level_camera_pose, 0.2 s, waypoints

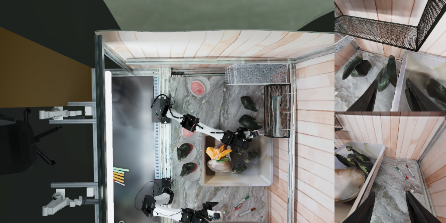R 306 1760 -690, 88 44 17, 19 1 -98, 60. L 533 1790 -185, 81 51 30, 35 1 -94, 59. Camera 2020, -1 100 -3, 100 1 0
R576940078588544517519501402060 L633947204581551530535501406059

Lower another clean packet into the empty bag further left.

L633948204581551530534502406060
